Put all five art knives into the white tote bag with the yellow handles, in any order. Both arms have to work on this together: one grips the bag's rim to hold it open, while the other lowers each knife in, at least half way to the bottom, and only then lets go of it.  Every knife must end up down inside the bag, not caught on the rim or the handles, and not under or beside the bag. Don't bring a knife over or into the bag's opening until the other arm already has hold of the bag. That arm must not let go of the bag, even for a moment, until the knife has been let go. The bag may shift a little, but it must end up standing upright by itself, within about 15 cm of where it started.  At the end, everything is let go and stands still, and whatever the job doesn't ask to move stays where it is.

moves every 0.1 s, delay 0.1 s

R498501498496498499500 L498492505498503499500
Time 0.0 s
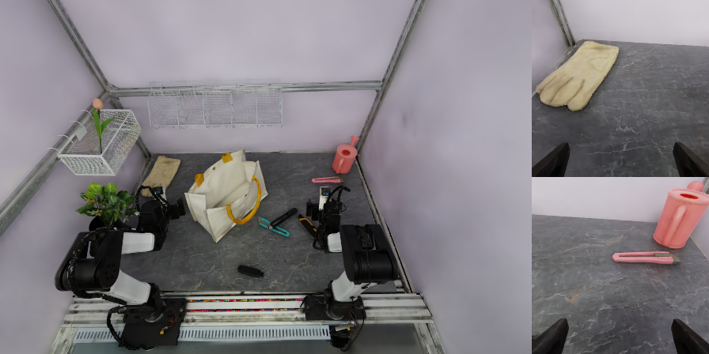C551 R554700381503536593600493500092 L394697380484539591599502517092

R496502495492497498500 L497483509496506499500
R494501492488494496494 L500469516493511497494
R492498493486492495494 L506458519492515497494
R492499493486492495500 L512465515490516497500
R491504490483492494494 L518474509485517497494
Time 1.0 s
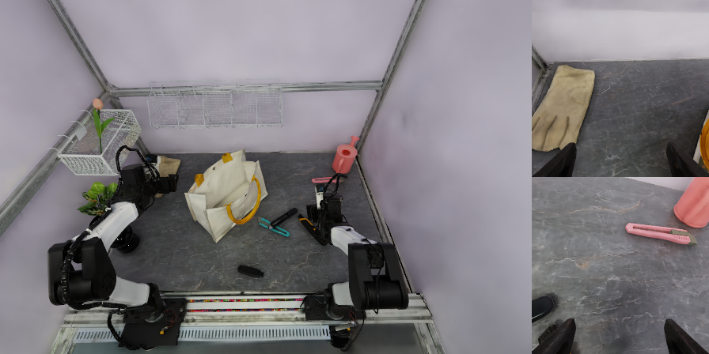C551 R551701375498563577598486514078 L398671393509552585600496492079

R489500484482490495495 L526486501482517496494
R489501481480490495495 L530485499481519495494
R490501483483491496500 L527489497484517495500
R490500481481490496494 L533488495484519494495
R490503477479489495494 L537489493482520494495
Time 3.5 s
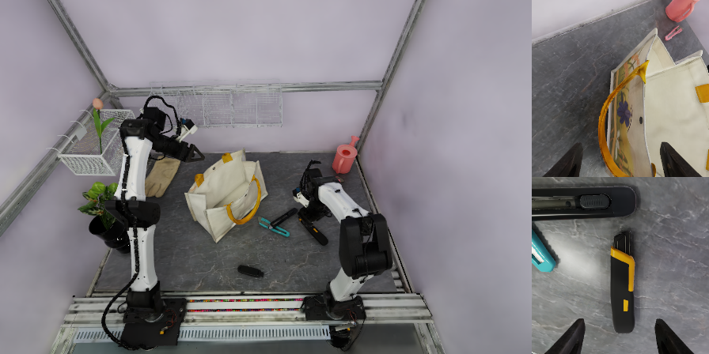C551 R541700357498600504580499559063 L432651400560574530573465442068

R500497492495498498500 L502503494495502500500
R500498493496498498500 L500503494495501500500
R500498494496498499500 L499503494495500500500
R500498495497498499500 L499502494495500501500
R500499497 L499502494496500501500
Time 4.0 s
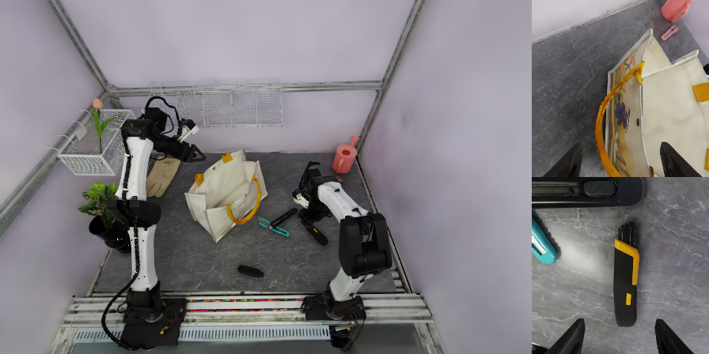C551 R541699355499600501580500561063 L433652400561573529572464440068

R500500497 L499502494495500501500
L499502494495500501500
L499502494496500501500
L499502494496500501500
L499502494495500501500
L499502494496500501500
L499502494495500501500
L499502494495500501500
L499502494495500501500
L499502494495500501500
L499502494495500501500
L499502494495500501500
L499502494495500501500
L499502494495500500500
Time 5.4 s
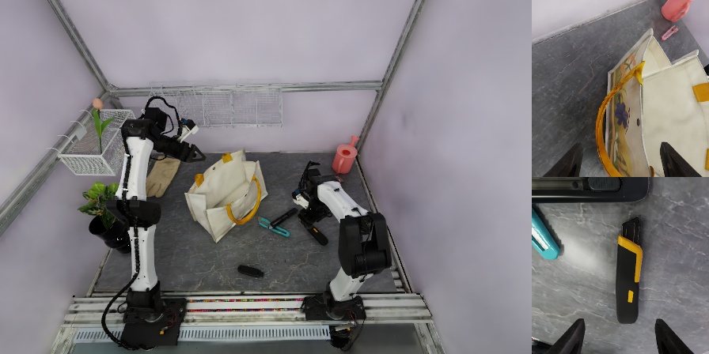C551 R541699354500600499579501561063 L433652400561574529572464440068

L499502494495500500500
L499502494495500500500
L499502494495500500500
L499502494495500500500
L500502494495500500500
L500502494495500500500
R503509501 L505507493495500500494
R507518502500498500500 L510511492494501500494
R508531503 L516517492493502500492
R508539505 L521513495497503501495
R507535506 L518497504506502500500
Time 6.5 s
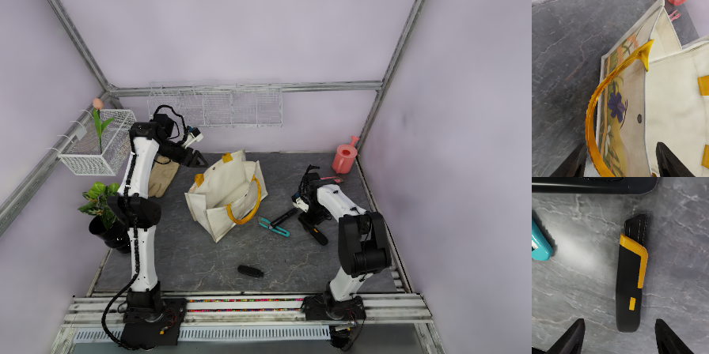C551 R542705353500600498578501563063 L436661396561577516571455446060

R505528508 L518493511510501500494
R503521510 L518495516512500500494
R502514509 L519498523515500500490
R503510506 L520501530518500499492
R503505504 L518498535521499498492
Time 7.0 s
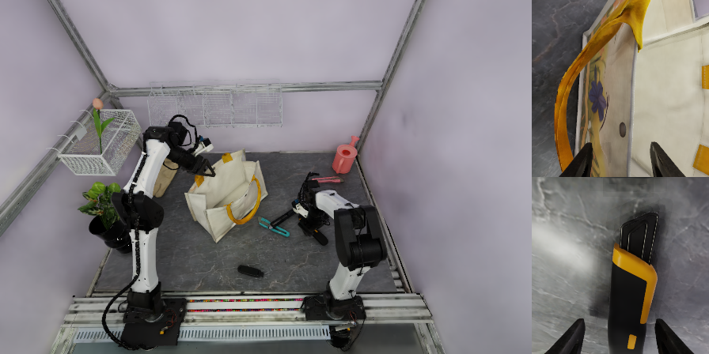C551 R542715354500600499577500564063 L443668390560580503570449450049

R503504503 L515493538523499498495
R504504501 L510485538524499498500
R504503500 L507480537524499497500
R503503500498500500460 L506479535523499497460
R501501500499500500460 L505479533522499497460
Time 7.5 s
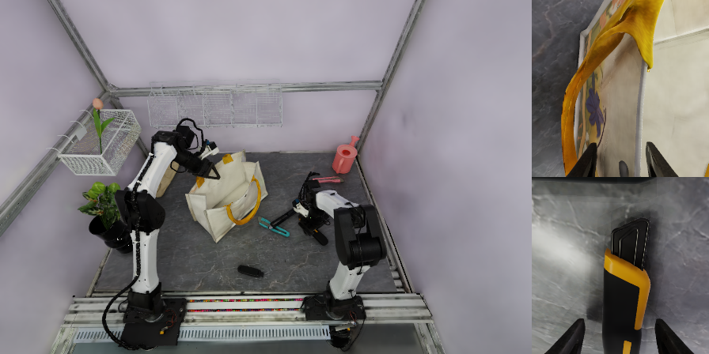C551 R543715355500600500577500563053 L446673391560580504571450450032

R500500500499500500460 L505479531521499497480
R500500500500500500468 L505479530521500497495
R500500500500500500467 L505479530521500497500
R500500500500500500468 L505481530520500497500
R500491500 L506484529518501497496
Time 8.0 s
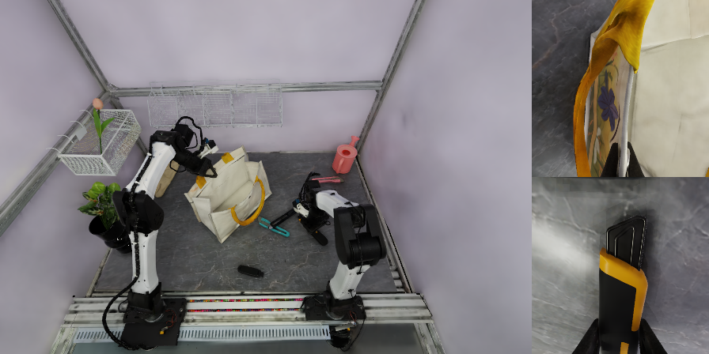C551 R543716355500600500577500563033 L446670392559580508571452449005

R500483500 L506487527515501497496
R500470500 L505490524513501498496
R500462502 L505492523512501498496
R500460501 L505495521511501498496
R500468499 L505497521510501498496
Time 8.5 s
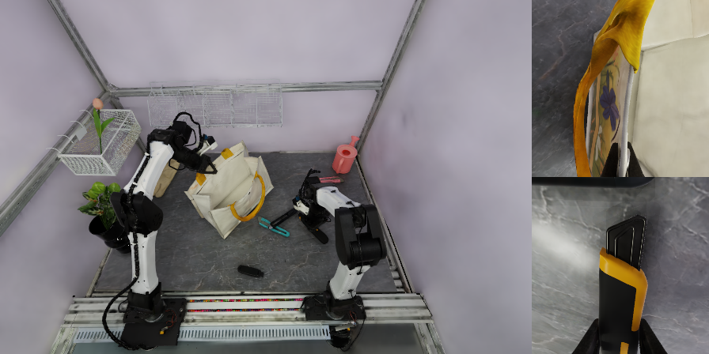C551 R543710355500600498577501564033 L446667394560579512571455446005

R500472497 L505497521510501498496
R501475497 L504497520510501498496
R500474499 L503499517508501498496
R500474500 L503501513505500499496
R500476500 L502503509503500499496
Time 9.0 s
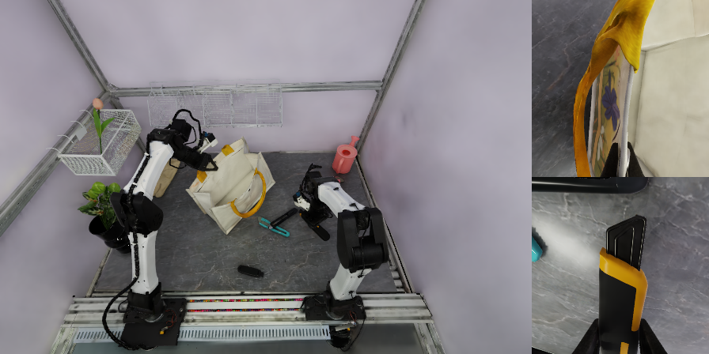C551 R543704355500600497577502564033 L447666397561578518570458443005

R500477499 L501504506
R501478500 L501505503
R500477500503500500490 L500505500
R500479501503500501490 L500504498
R500482501503500501490 L500503497
